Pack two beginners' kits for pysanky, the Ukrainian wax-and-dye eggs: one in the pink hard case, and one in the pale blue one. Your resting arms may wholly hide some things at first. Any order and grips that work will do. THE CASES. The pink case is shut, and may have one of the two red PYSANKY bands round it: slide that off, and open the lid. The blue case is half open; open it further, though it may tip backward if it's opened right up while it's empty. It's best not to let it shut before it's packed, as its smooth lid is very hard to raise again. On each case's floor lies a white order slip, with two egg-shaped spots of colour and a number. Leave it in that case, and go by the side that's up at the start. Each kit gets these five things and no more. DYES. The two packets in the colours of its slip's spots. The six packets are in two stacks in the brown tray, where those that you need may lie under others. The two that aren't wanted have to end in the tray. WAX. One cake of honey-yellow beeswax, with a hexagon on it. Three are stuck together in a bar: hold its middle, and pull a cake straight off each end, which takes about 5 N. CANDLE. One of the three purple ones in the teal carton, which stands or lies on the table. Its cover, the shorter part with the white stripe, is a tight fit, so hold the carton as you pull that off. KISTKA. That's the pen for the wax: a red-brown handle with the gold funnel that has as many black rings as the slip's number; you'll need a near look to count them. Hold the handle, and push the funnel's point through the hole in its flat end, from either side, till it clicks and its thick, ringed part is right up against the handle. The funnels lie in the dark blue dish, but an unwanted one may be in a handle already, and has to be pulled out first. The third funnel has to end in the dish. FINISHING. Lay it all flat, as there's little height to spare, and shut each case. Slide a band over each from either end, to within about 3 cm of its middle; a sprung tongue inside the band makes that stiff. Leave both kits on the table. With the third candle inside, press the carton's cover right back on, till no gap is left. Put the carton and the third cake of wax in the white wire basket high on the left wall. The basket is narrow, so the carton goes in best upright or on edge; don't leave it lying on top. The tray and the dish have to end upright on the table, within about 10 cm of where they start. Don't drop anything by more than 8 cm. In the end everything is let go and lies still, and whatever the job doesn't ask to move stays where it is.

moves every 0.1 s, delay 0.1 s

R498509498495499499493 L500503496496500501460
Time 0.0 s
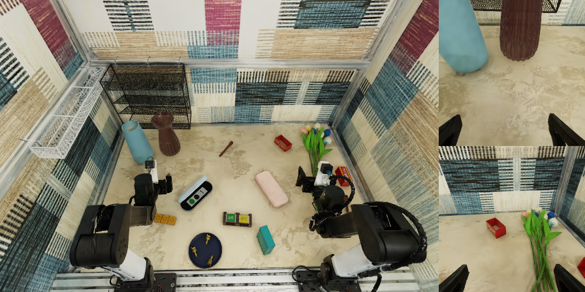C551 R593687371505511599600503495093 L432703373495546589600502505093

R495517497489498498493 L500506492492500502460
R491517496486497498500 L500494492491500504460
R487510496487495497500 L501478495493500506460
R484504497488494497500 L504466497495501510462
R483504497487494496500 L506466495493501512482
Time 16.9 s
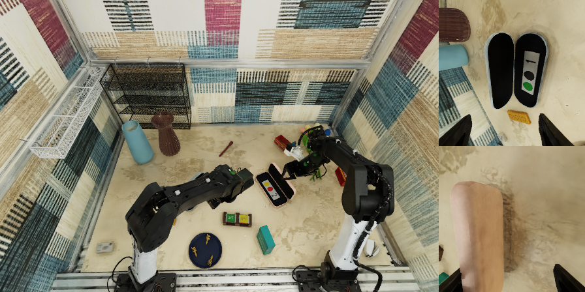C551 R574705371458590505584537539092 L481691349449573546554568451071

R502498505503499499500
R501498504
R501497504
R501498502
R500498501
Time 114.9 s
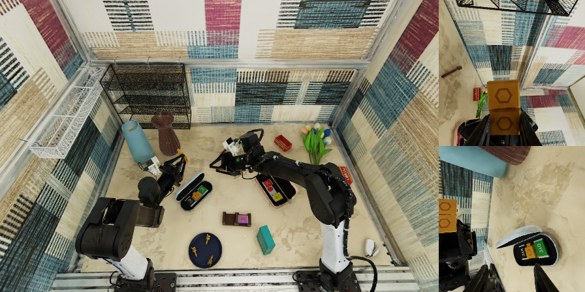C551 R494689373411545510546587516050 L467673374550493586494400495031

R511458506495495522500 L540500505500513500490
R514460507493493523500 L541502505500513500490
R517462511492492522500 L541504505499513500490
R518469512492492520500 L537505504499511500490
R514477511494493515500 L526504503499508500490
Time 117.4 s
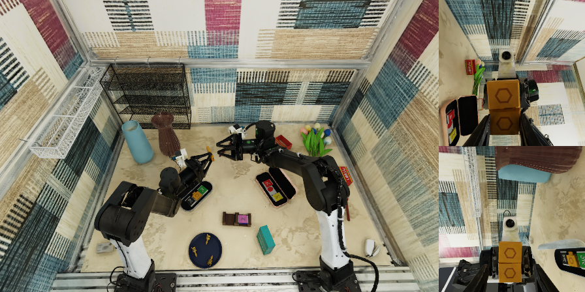C551 R497673385400508499508600502050 L491673375571492570492400496031

R500498499
hold
hold
hold
hold
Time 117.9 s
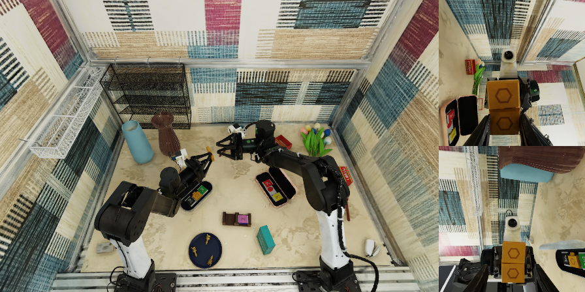C551 R497672384400508498508600503050 L491673375571492570492400496031

R497502500
R494503500500499500500
R488504499500498500500
R485505499
R487505499500498500500
R489504499
R491502501500499500500
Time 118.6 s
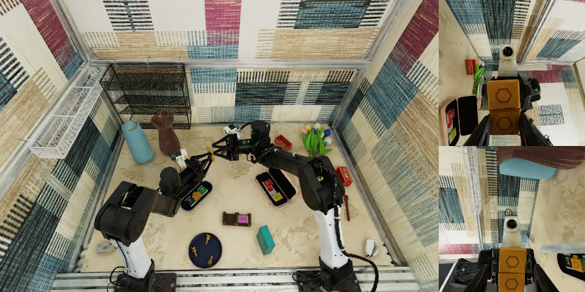C551 R493673384400507495507600504050 L491673375571492570492400496031

R491501501501499500500
R491502501
R491503500500499500500
R492505500
R494505501
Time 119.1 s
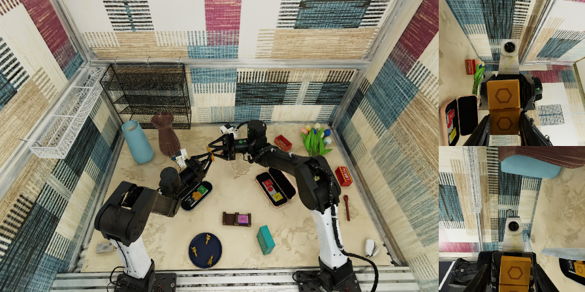C551 R489672383401507493506600505050 L491673375571492570492400496031

R497504501
R499502502
R499501503
R499501502
R499502502
R499503502
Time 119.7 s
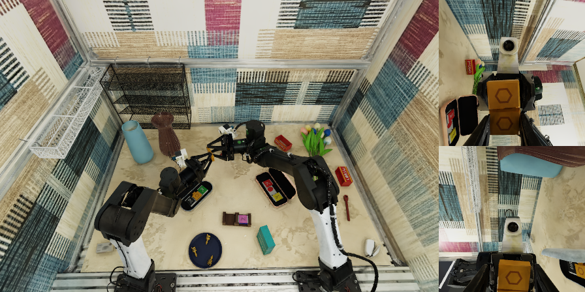C551 R488673383401507492506600505050 L491673375571492570492400496031

R500503502
R500502502
hold
hold
hold
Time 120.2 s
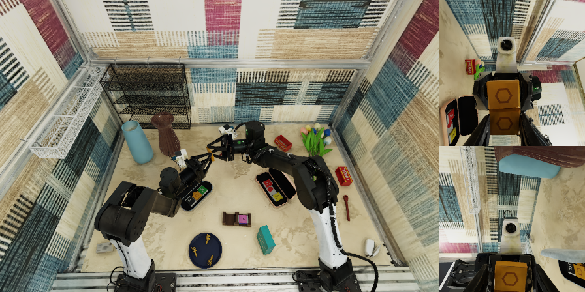C551 R488674384401507493507600505050 L491673375571492570492400496031

hold
R500499500500499500460
R500499500500499500460
R500500499500499500469
R500501499500499500469
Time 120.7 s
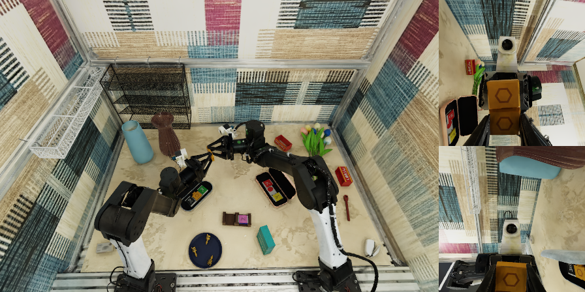C551 R488673384400507493506600505032 L491673375571492570492400496031

R500501499500499500469
R501501501500501500490 L502500497501501501490
R501501504501502500490 L504500495501503501490
R501500508501504500490 L507501492501505501490
R502500511502506499490 L511501489501507501490
R502500511502506500490 L511501489501507501490
R503500513502506500490 L513501486501508501490
R503499516502507500490 L515501484501510501490
R503499518503509500490 L517502483501511502490
R503499519503509499490 L518502481501512502490
R503499520503510499490 L520502479501513502490
R503499521503511499490 L521502478501513502490
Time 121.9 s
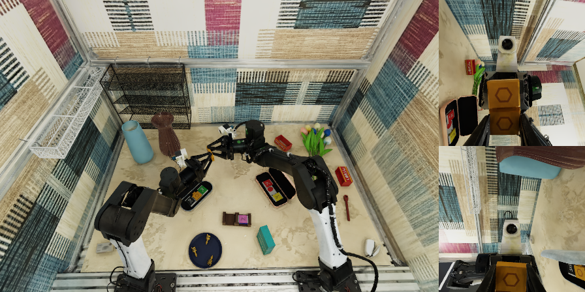C551 R488673384401507492507600505032 L491673375571492570492400496031

R503499521504511500490 L522502477501514502490
R503499516503508500490 L518502480501512502490
R503500510503505500490 L505502490501505501490
R502499507502503500490 L500502494
R502498506502503501490 L499501496
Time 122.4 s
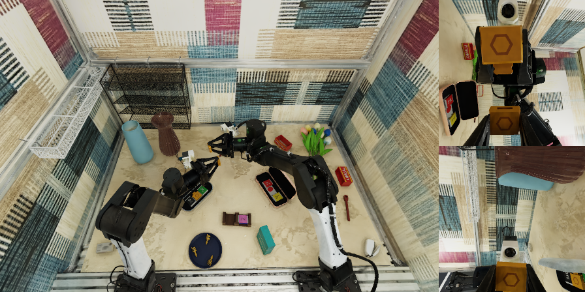C551 R489674389400508501508600505032 L498673370580492560492400497031

R503498506502502501490 L498502497
R503499504 L498501498
R502500503 L498500499
hold
hold
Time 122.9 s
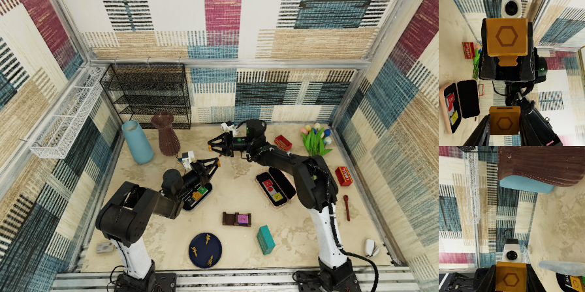C551 R489673390400508502508599507032 L498674369580492560493400497031

hold
hold
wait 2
L496502502499497502490
L492504504498495505490
L483502505499491508490
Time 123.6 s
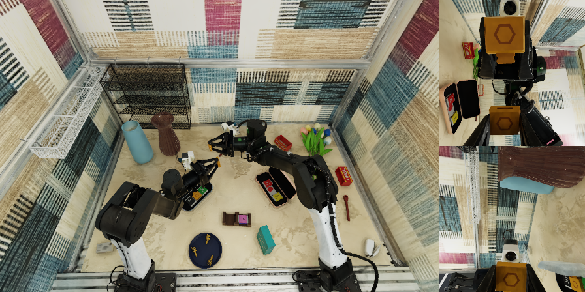C551 R489673390400507503508599507032 L497674369580492560494400495031

L475500507499487511490
R502505500498503497490 L466496507499483513490
R505511501497505493490 L461494508499481515490
R505511500497505494490 L471500507498485512490
R512512496495507490490 L470504507496485514490
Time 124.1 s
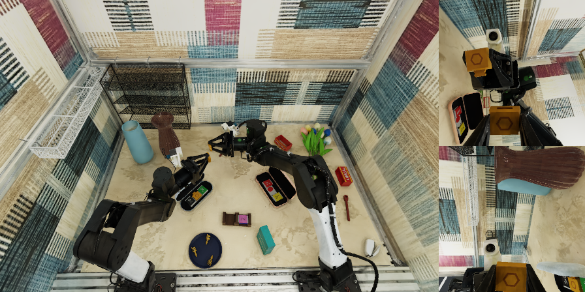C551 R489675391401510505510599506032 L487665370570495571506401488031

R518511492494509488490 L467507507495484515490
R518503492496508489490 L472507506495487513490
R522495490498510488490 L469498506497485514490
R524492489498511486490 L467497507496485515490
R521494489498509488490 L472497507496487512490
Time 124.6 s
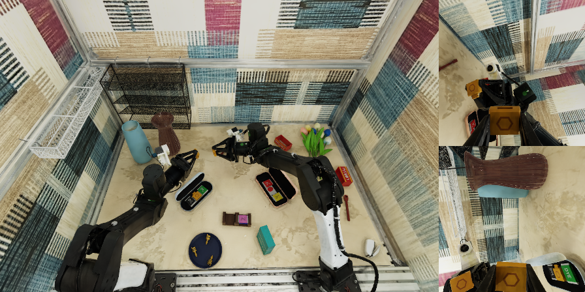C551 R494682390404524513523597495032 L476662370558503581522403488031

R523498489497510487490 L469489508498486514490
R526504488495512485490 L467489507497485515490
R523506487495510487490 L472493506496488513490
R525503487496510486490 L469489506497487514490
R527502486496511485490 L466489506496486516490
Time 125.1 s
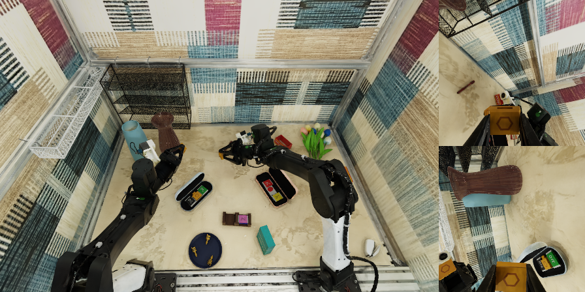C551 R502685387411539523537592485032 L464656372543509590538408491031

R524501487496509487490 L472493505496488513490
R526502486495510486490 L469488504496487515490
R528504485495511484490 L466486503495486516490
R524504485495509487490 L471489503495489514490
R527505484495510485490 L468486502495488515490
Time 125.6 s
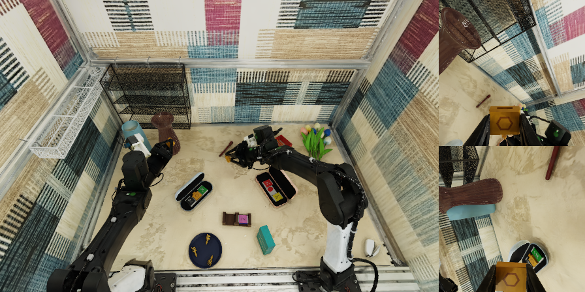C551 R509687385422555531548584474032 L453649374528515595554416498031

R529506484494512484490 L465487502494487517490
R525505484495509487490 L472491502494489513490
R526504482494510486490 L468487501493488515490
R527505480493512485490 L466488501492487516490
R523504480494510487490 L471490501493489514490
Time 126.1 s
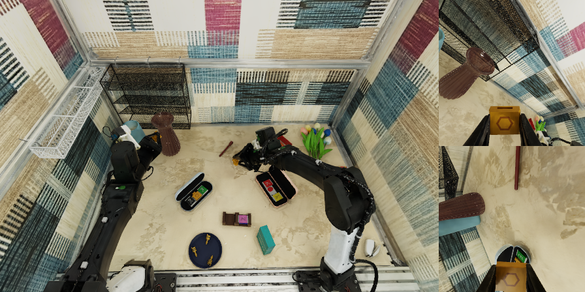C551 R518691383436568537557574463032 L442642374512521597568427507031

R525505479493510486490 L468490502492488515490
R528506478492512484490 L465494502488488516490
R523504480493510487490 L470497503489490513490
R525503479493511486490 L468493501489489514490
R528502479493512485490 L466494501487488516490
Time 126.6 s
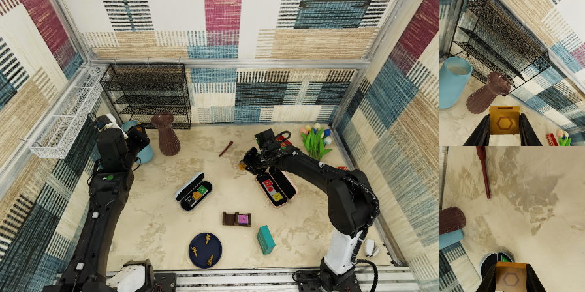C551 R525695379453580538562560450032 L431633375496525597578441519031

R524499482495510488490 L472497501489490513490
R526499481494511486490 L468494501488489514490
R528499481494512485490 L465494499486488516490
R532500479493514482490 L458488501483487518490
R534500479493515481490 L455486500482487519490
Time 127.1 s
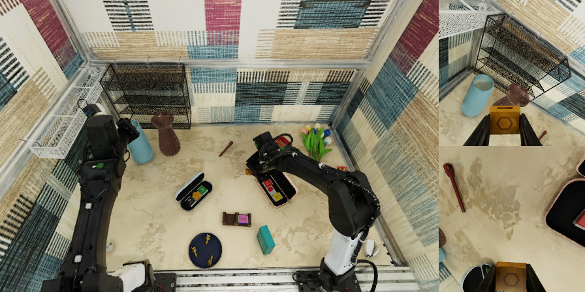C551 R533699375471589535563546437032 L420627376479531593584458533031

R535500479493515480490 L456488499481488518490
R535502479492515480490 L456491499480488517490
R529502481493512484490 L467500499483491512490
R529505481492512484490 L467501501484492511490
R530510480491512482490 L465500503484493510490
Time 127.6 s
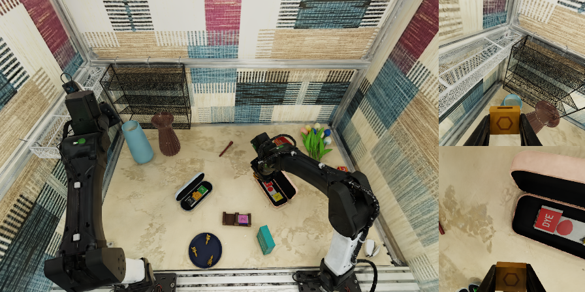C551 R542700371493594533558531425032 L404616378460536585586481548031

R527510480491511483490 L468498505487494508490
R528510480491511483490 L466498507489494507490
R529508480491512482490 L465500508489495505490
R526505482492510484490 L470501508491496504490
R525509484493509484490 L468505511492497502490
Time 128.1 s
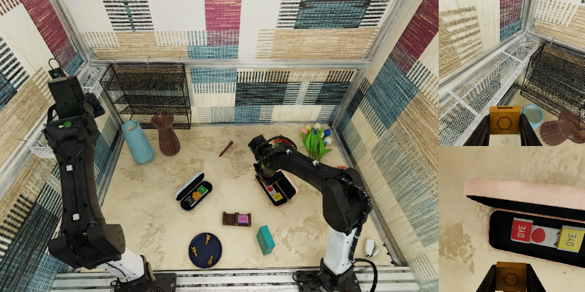C551 R549703369511596526551517416031 L391611382451538578583495555031

R525511485493509485490 L467509512493498500490
R522510486494507487490 L472508512494499499490
R521514487494505488490 L473509513496499499490
R521517488495504489490 L476509514496500499490
R520514488495503491490 L482507511497500499490
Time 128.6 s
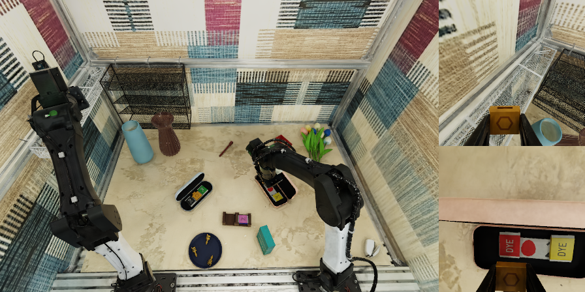C551 R553708368522595521545509411031 L379609386447538575581499558031

R520518487494502492490 L483510510
R520519486494502492490 L485514509497500498490
R519518486494501492490 L487518509498500498490
R518516485494501492490 L489522508498500498490
R516510486495500493490 L493520507
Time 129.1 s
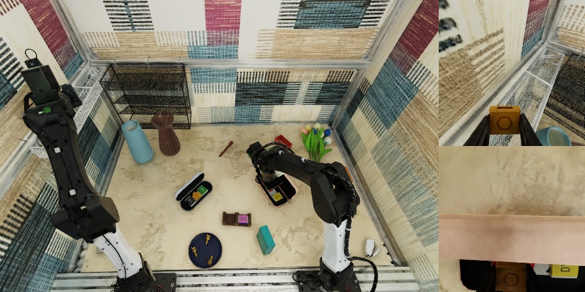C551 R555714368525595518543506410031 L372611388446539575581499559031

R515505486496500494490 L497514504499500499490
R514503486495500494490 L499503501
R514502486495500493490 L500501499501500500490
R513501486495500493490 L501499497
R513501486495500493490 L501496497
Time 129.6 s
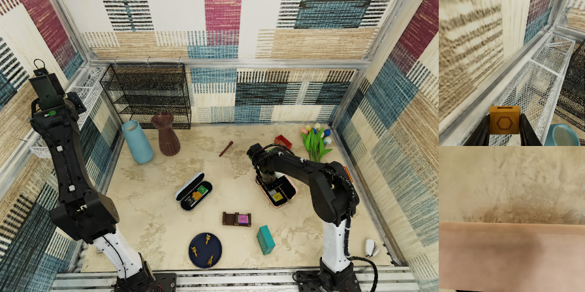C551 R556715368525595518543506410031 L371619390448543573581500558031

R512501487495500494490 L501499496
R510501489496500496490 L500500496501499500490
R506500493498500497490 L500500497
R503500495 L500497497
R503500495 L500497497
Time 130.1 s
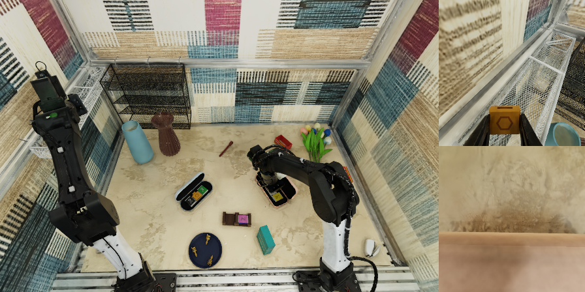C551 R558716365530594516543502410031 L371621390448543574582500558031

R503500496 L500497497
R502500496 L500497497
R500500497 L500497497
R500500497 L500497497
R500500497 L500497497
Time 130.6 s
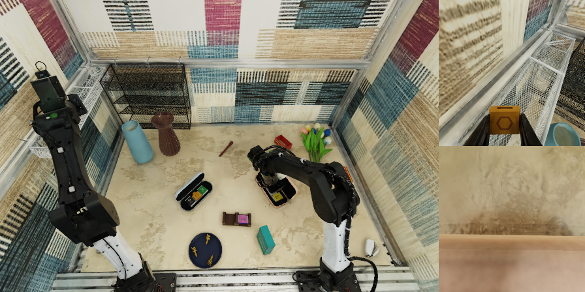C551 R559716365531594516543501410031 L371621390448543574582500558031

R499500498 L500498498
hold
R496498505
R495498508502500503490
R495498508503500503490
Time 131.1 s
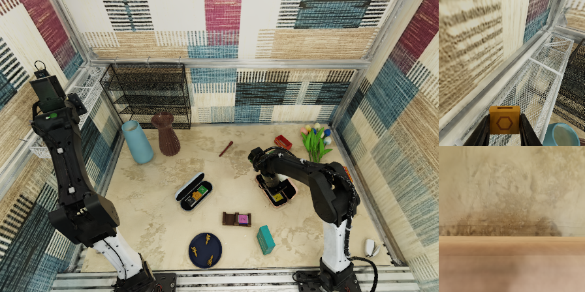C551 R560716362533594512543497410031 L371620390448542574582500558031

R494497508503500503490
R495497508503500502490
R496497507
R497498505
R499499502
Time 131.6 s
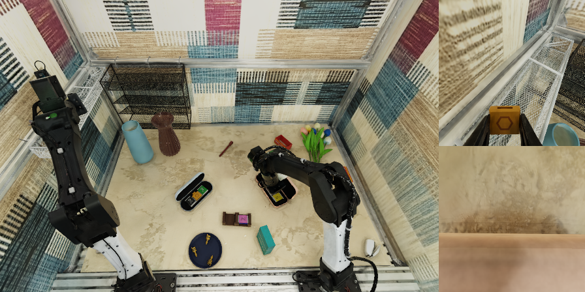C551 R559716364531594514543500410031 L372620390448542574582500558031

hold
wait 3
R500500500500500500514 L499500500500500500514
R500500500500500500509 L500500500500500500514
R500500500500500500508 L500500500500500500513
hold
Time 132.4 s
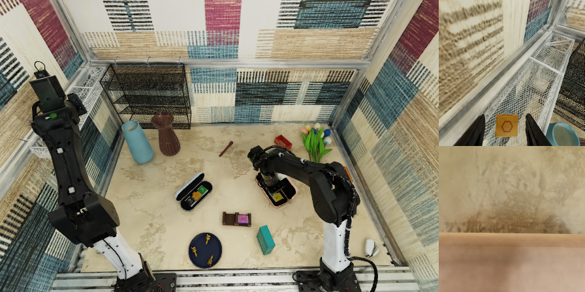C551 R559716364530594515543500410041 L371620389448543574581500558044

L501501500499500499500
L501503499
R501496496498500499500 L501502498497500498500
R501492491497501498500 L501503497496500498500
R498480490497501498500 L500485499500499500500
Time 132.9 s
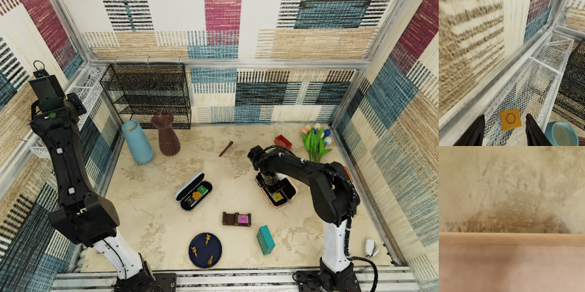C551 R559715364530594514543500410040 L372618388448543574581499558044

R496471488497501498500 L497474503503498502500
R492465489 L509484500502498501500
R490462489499500500500 L523501494
R494468489 L526517492495499497500
R497474489 L535512491497501498500
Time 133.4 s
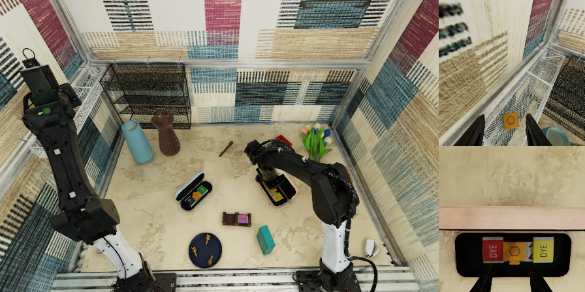C551 R556706364531594514543499410040 L375609386445539574580499560044

R498479490499500500500 L538504487501502500500
R496481491 L542503485502503500500
R496484492 L532499491503503501500
R497485493 L530498493504504501540
R498488494501500500500 L531506493503506501540
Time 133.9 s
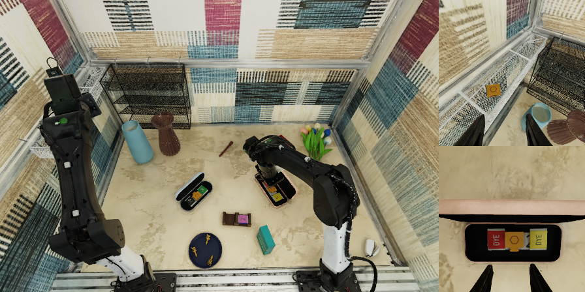C551 R554701363531594513543499410040 L390611380449541576583499556053

R498488494 L537514491502509500525
R497488495 L532509494502508500505
R498488496 L531506493504510501500
R499489496 L533510492504512500500
R500491496 L539519490503515500500
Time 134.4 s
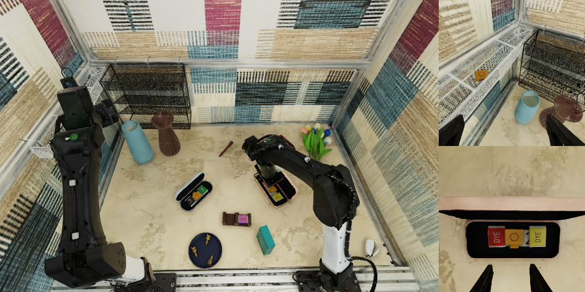C551 R553699363531594514543499410040 L401615374455540580587498549087

R500491495 L532513495503513500500
R500492495 L533511495503514501500
R500492496 L534513494503515501500
R501495497 L540521490502517501500
R501499499 L532516493502514501500
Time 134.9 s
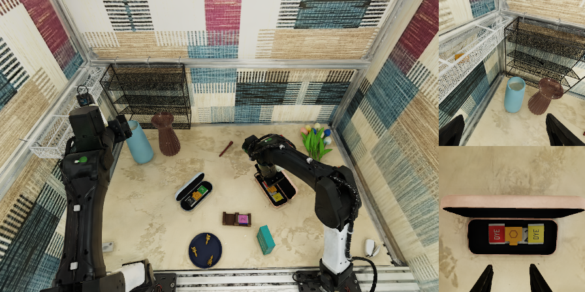C551 R553697362530594515543500410040 L413622367468540586593496537087

L533513494503514502500
L535515494503515502500
L541522490502517502500
L531516493502514502500
L531514493503514501500
